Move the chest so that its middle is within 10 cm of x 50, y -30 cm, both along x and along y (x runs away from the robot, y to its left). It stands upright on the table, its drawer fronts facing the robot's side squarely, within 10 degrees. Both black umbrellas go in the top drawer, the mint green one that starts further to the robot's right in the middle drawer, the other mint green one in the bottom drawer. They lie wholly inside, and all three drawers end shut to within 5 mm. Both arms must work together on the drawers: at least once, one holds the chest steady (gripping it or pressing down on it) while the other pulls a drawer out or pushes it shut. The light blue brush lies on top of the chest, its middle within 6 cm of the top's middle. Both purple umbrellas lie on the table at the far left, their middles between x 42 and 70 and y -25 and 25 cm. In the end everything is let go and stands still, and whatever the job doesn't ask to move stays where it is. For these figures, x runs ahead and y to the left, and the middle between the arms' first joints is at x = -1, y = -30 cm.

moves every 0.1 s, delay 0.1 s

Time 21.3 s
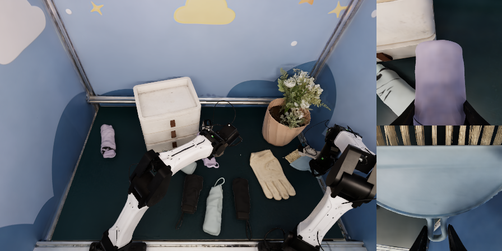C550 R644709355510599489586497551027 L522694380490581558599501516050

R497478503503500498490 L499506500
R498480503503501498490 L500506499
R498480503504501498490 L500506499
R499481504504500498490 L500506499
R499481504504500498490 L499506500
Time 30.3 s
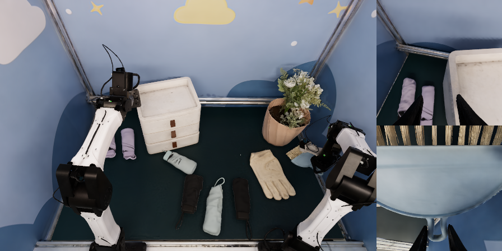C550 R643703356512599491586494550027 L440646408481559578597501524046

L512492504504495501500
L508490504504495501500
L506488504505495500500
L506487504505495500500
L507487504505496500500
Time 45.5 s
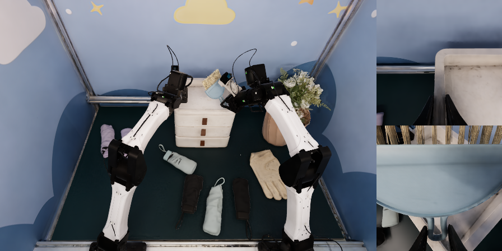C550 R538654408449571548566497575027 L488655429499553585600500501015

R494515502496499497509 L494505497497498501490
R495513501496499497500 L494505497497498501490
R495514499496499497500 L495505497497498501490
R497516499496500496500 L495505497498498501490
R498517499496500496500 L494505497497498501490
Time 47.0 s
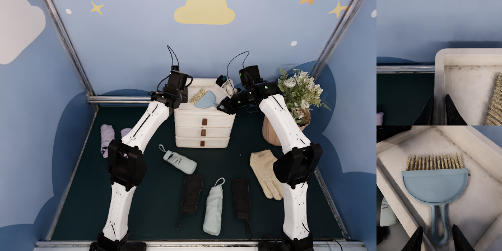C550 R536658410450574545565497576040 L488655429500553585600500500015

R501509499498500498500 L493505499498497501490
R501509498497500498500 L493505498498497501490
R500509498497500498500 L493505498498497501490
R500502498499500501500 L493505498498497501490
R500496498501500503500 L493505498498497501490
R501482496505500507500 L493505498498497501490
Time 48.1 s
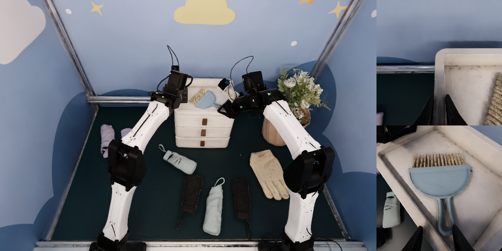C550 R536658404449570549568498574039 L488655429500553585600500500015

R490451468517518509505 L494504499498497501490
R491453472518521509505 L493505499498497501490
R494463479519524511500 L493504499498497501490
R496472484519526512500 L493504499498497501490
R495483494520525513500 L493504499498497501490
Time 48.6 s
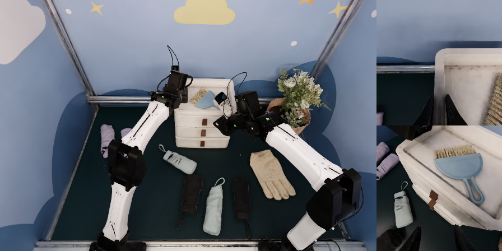C550 R531658385458566562579493561044 L488655429500553585600500500015

R495487502521525514500 L493504499498497501490
R495488511521523515500 L493505499498497501490
R495486514522521516500 L493505499498497501490
R494483517523520517500 L493504499498497501490
R492487517523519517500 L493505499498497501490
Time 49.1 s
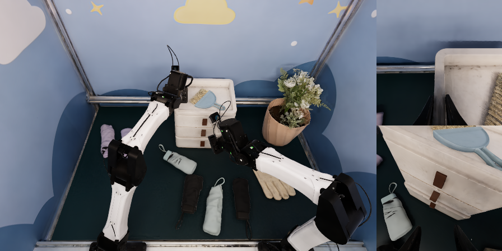C550 R528672380473559576590487542044 L488655429500553585600500500015

R490493516521519517500 L493505499498497501490
R489499516520518516500 L493505499498497501490
R490499515520519516500 L493505499498497501490
R490496515520518516500 L493505499498497501490
R494484514518515516500 L494505499498497501490
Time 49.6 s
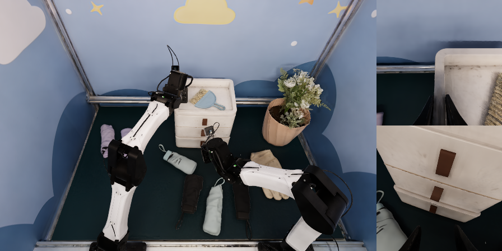C550 R523686380485547587596485525044 L488655429500553585600500500015

R495481514517514516500 L493504499498497501490
R496479513516513516500 L493504499498497501490
R495485512514512515500 L493505499498497501490
R495489509512510513500 L493504499498497501490
R497487509511509512500 L493505499498497501490
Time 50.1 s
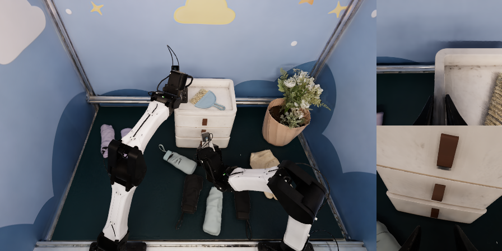C550 R521692382494536593599488512044 L488655429500553585600500500015

R497484509510508512500 L493505499498497501490
R497483508510507512500 L493505499498497501490
R496484508509506511500 L493505499498497501490
R496485508509506511500 L494505499498497501490
R496485508508506511500 L493504499498497501490
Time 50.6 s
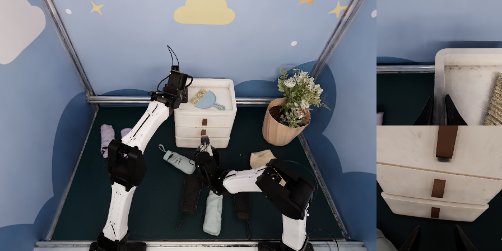C550 R521695382499532595599489505044 L488655429500553585600500500015

R496482508508505511500 L493504499498497501490
R496479508507504511500 L493505499498497501490
R496476508507503511500 L493505499498497501490
R496476509507503510500 L493505499498497501490
R496477509507502510500 L493504499498497501490
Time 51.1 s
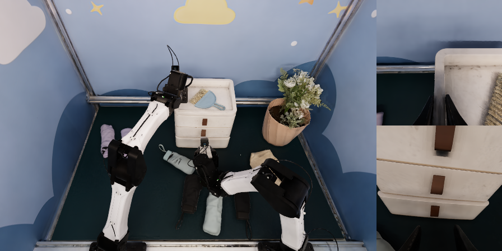C550 R521697382501530595599490502044 L488655429500553585600500500015

R496477508507502510500 L493505499498497501490
R496479508506502509500 L493505499498497501490
R497483507504501507500 L493505499498497501490
R498487505503501504500 L493505499498497501490
R500493503 L493505499498497501490
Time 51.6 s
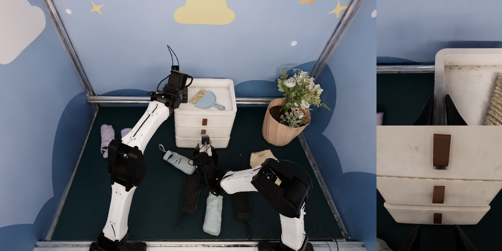C550 R519692383500525597600497501044 L488655429500553585600500500015

R501497501 L493504499498497501490
R502498501 L493505499498497501490
R501498500 L493504499498497501490
L493504499498497501490
L493504499498497501490
L493504499498497501490
L493505499498497501490
L493504499498497501490
L493505499498497501490
L493505499498497501490
R501499511 L494505499498497501490
R502499522 L493505499498497501490
R502501529 L493504499498497501490
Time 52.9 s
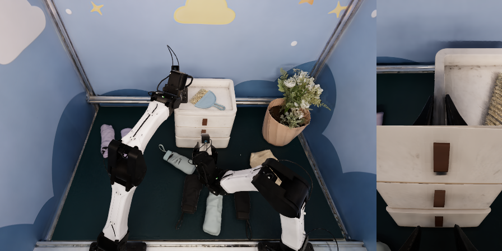C550 R519690385501523597600499500044 L488655429500553585600500500015

R502509531498500498500 L493505499498497501490
R498520524496498496500 L493504499498497501490
R496527518494497494500 L493505499498497501490
R495527514494496494500 L493504499498497501490
R496524514495496495500 L493504499498497501490
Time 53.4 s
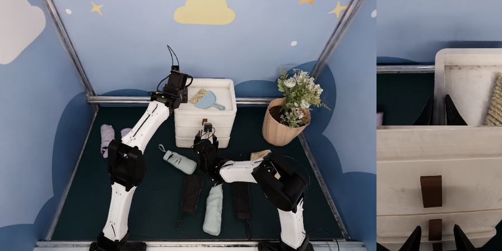C550 R521686396503521598600503496044 L488655429500553585600500500015

R496523510495497495500 L493504499498497501490
R496523505495497495500 L493505499498497501490
R496523501495497495500 L493505499498497501490
R496524500495497496500 L493505499498497501490
R496523500495497496500 L493505499498497501490
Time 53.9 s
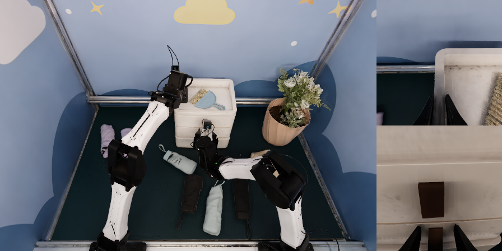C550 R521686398503521598600502497044 L488655429500553585600500500015

R496523500496497496500 L493505499498497501490
R497520500496498496500 L493504499498497501490
R498513500497498497500 L493505499498497501490
R499504500499499499464 L493505499498497501490
R500499501500500500464 L493505499498497501490
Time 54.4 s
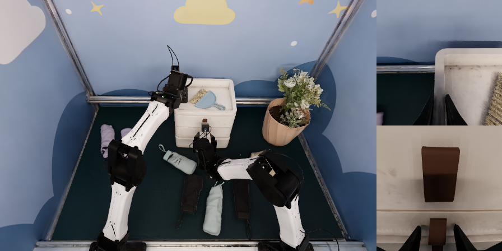C550 R520692398501525597600498499035 L488655429500553585600500500015

R501498501501500501483 L493505499498497501490
R500498501501500499487 L493505499498497501490
R500498501501500499487 L493504499498497501490
R500498501501500499487 L493505499498497501490
L493505499498497501490
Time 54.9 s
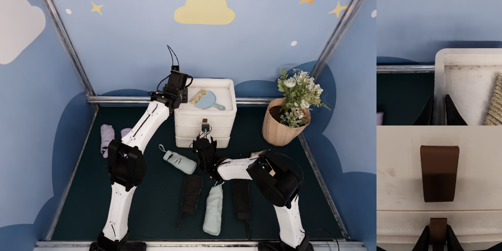C550 R520692398501525597600499499021 L488655429500553585600500500015

L493504499498497501490
L493504499498497501490
L493504499498497501490
R500498494 L493504499498497501490
R500499487 L493505499498497501490
R500498475 L493505499498497501490
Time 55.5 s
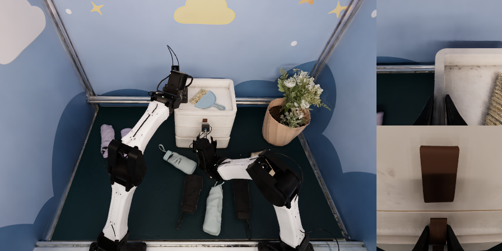C550 R520692398501525597600500499021 L488655428500553585600500500015

R502499464 L493505500498497501490
R502499454 L493504500499497501490
R502499450 L493504500499497501490
R502498450 L493505500499497501490
R502498450 L493505500499497501490
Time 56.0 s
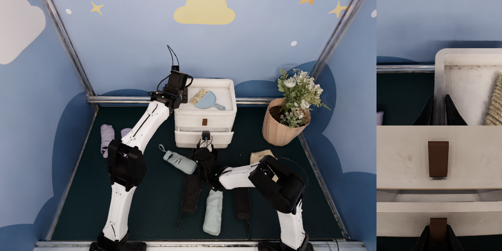C550 R519692385501523597600500499021 L488655428500553584600500500015

R502498451 L493504500499497501490
R502498451 L493504501499497501490
R502497452 L493505502499497501490
R503497452 L493504502499497501490
R503497456 L493504502499497501490
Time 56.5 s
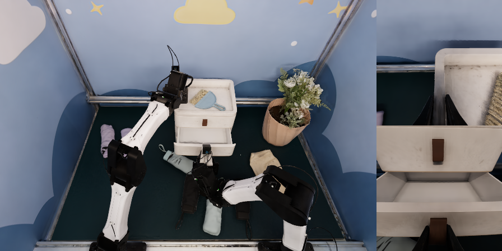C550 R519692371502523597600500498021 L488655428500554584600500500015

R503497460 L493504502499497501490
R503497472 L494504502499497501490
R503497481 L494504502499497501490
R503497487499499498525 L494504502499497501490
R504496489499499498525 L494504503500497501490
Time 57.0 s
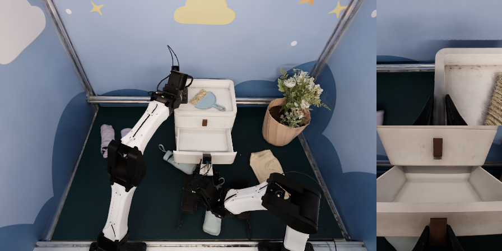C550 R519692362502524597600499498024 L488655428500554584600500500015

R504497490499500499518 L494504503
R505499493 L494504503
R506502497 L495504503
R505504498 L495504503
R503501500500501503500 L495503503
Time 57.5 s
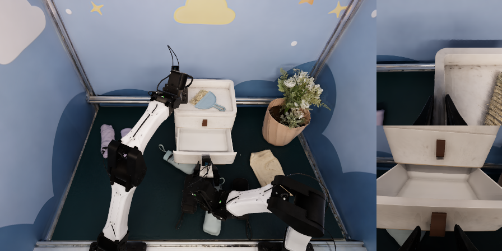C550 R519691359502525597600495500045 L488655427500555584600500500015

R501499500501501503500 L495503503
R500498487 L496504502
R499497475 L496503502
R500499464496501502510 L496504502
R504502462491503502510 L496503502
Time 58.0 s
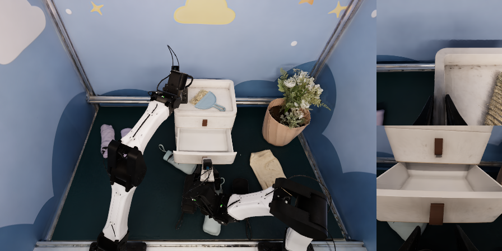C550 R519691354500525597600498500047 L488655427500555584600500500015

R509506466485505501521 L496503502
R511508469480507500516 L496504502
R514512469477507499518 L496504502
R517516466474507499510 L496504502
R519519464472506498505 L496503502
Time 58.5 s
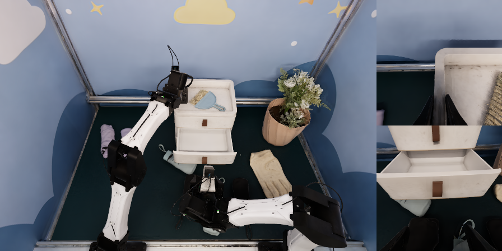C550 R519690341502541591600503496077 L488655427500555584600500500015

R519518463471506498500 L496504502
R517515463471506499500 L496503502
R515513462470506499500 L496504502
R513512463472506499500 L496504503
R512511465474505499500 L496504502
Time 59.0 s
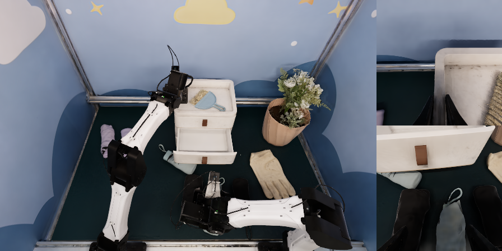C550 R523695328507569572599503487080 L488655427500555584600500500015

R511509469478504499500 L496503503
R509507474481504499500 L496503502
R506504478484503499500 L496503502
R504502481486502499500 L496504502
R503501483488501499500 L496504503
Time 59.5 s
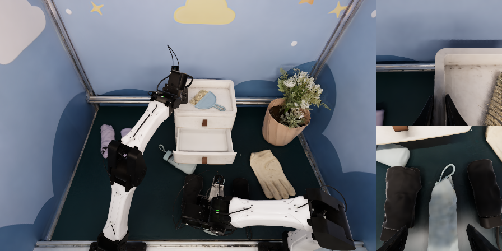C550 R526698320510582556598501482080 L488655427500555584600500500015

R503501484489501499500 L496504502
R502500485489501499500 L496503502
R502500486490501500500 L496504502
R502499489492500499500 L496503502
R502498492494500499500 L496504502
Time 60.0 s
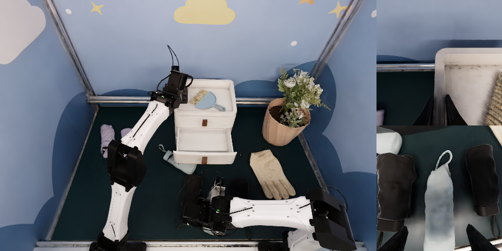C550 R527699316510587549598500480080 L488655427500555584600500500015

R502498494495500498500 L496504503
R501498495496499498500 L496503502
R501497496497499498500 L496504502
R500497496497499499500 L496504502
R500498497 L496504502
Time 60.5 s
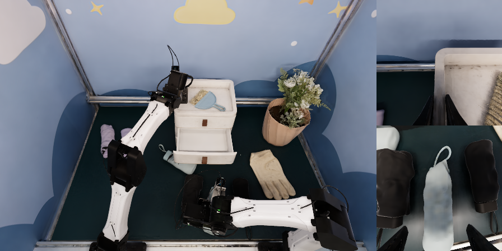C550 R527699315510588546598500480080 L488655427500555584600500500015

R501499498 L496504502
L496503502
L496503502
L496504502
L496504502
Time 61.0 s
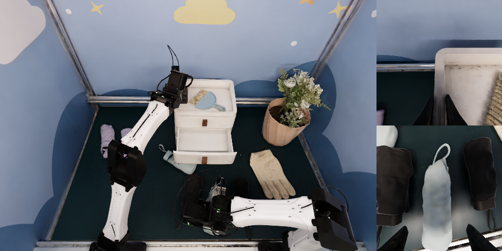C550 R528699314510589544598499480080 L488655427500555584600500500015

L496503502
R500511507 L496503502
R501522512 L496504502
R502533516 L496504502
R505542518 L496504502
R503544517 L496504503
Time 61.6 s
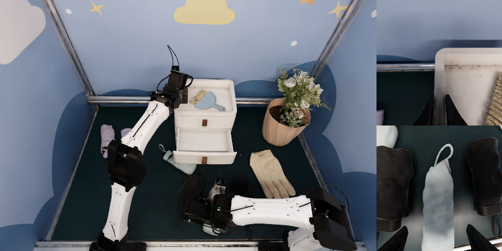C550 R528703317509589545598500480080 L488655427500555584600500500015

R501543515 L496504503
R500538511 L496504502
R499534508 L496504502
R500526505 L496503502
R501519504 L496504502
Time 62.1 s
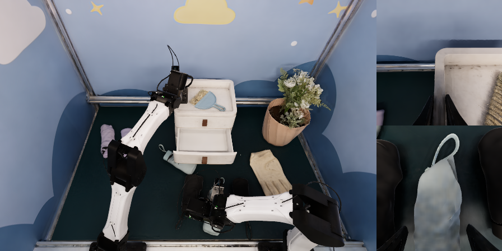C550 R528714321509589545598499481080 L488655427500555584600500500015

R503514503500501499460 L496503502
R505513502500501498460 L496504502
R505513501499501498460 L496504502
R506513501499501497460 L496503502
R506512501500501497460 L496504502
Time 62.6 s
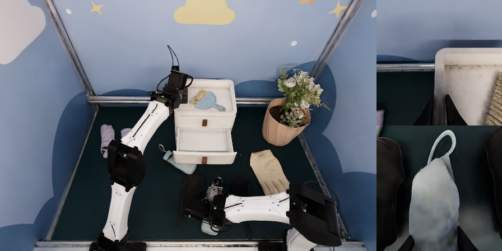C550 R527715321508589545598501482045 L488655427500555584600500500015

R506512501500501497460 L496503502
R506511501 L496504502
R506503500 L496504502
R506496499 L496504502
R506484498 L496503502
R505473497 L496503502
R504459496 L496504502
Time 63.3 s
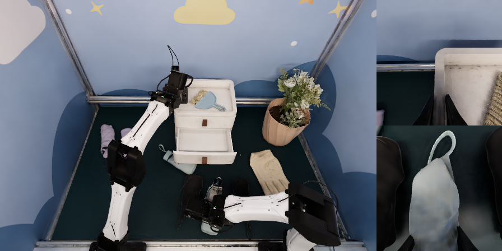C550 R528715321509589545598499482045 L488655427500555584600500500015

R501447496 L496503502
R498439497501502503490 L496503502
R498438495501502503490 L496503502
R502454494 L496503502
R505470494 L496503502
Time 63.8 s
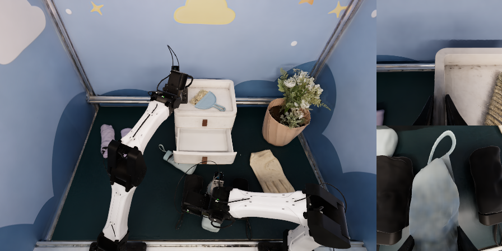C550 R527700321510589544598498481045 L488655427500555584600500500015

R506482494 L496503503
R503485496 L496504502
R500484497502500503490 L496503502
R498484498502500503490 L496503502
R498485499502500504490 L496503502
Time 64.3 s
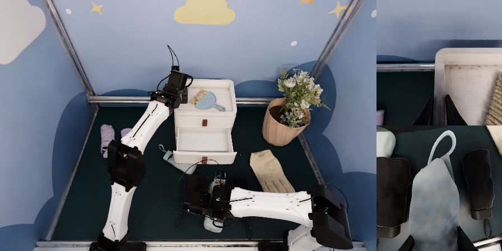C550 R529698320513590543598495480045 L488655427500555584600500500015

R497488500502500503490 L496504502
R498494501 L496503502
R499498501 L496503502
L496504502
L496504502
